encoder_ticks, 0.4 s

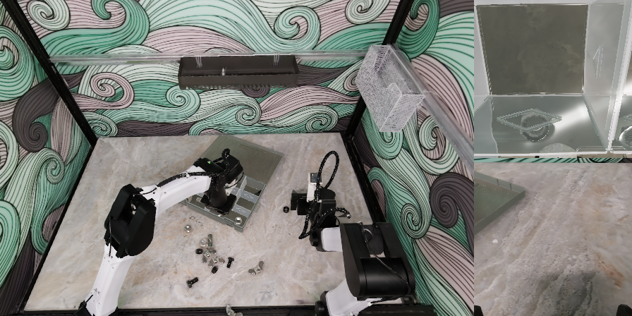R joints 1 90 23 40 1 0, 387 -309 76, 90 -2 -44, -2 -100 1, 93. L joints -42 130 108 -62 0 -15, 343 -9 43, 8 -6 -99, -46 -89 2, 23. Camera -131 -66 881, 65 0 -76, -2 -100 -2
2055,3068,2307,2499,2057,2047,93,1574,3532,3275,1341,2043,1878,23

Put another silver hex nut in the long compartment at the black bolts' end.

2055,3068,2307,2499,2057,2047,93,1577,3552,3277,1355,2046,1886,0
